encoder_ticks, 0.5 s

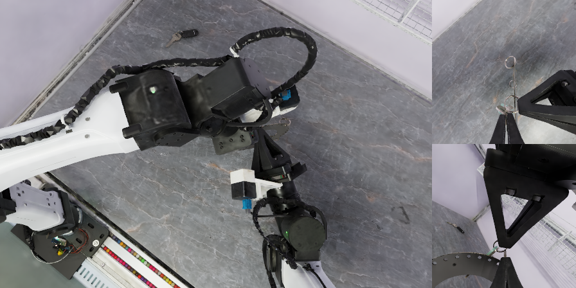R joints 38 116 45 86 -18 -43, 361 44 200, 53 81 25, 45 -52 73, 2. L joints -35 95 92 -53 -4 8, 362 75 224, 50 -25 -83, -62 -77 -14, 1. Camera 169 7 769, 22 16 -96, 58 -81 0
2476,3367,2562,3024,1840,1555,2,1655,3126,3096,1447,1999,2140,1

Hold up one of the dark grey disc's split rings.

2488,3387,2559,2997,1806,1557,0,1653,3126,3097,1458,2002,2138,0
